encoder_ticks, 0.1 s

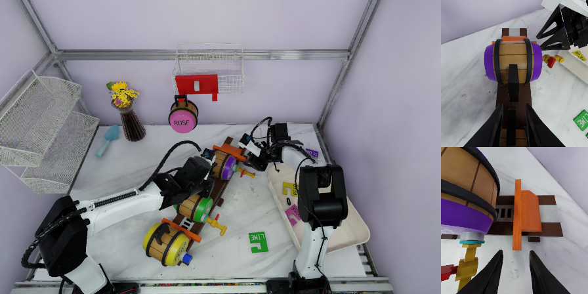R joints 4 111 80 -28 -34 -50, 457 -176 100, 38 59 -72, 88 -47 8, 38. L joints -49 97 70 -21 -16 -15, 332 -13 154, 63 -33 -71, -47 -88 -1, 34. Camera -126 -55 884, 64 -1 -77, -2 -100 0
2097,3315,2954,1735,1663,1473,38,1493,3149,2849,1808,1871,1876,34

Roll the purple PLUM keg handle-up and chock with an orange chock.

2112,3329,2959,1762,1675,1485,38,1499,3166,2861,1828,1869,1876,34
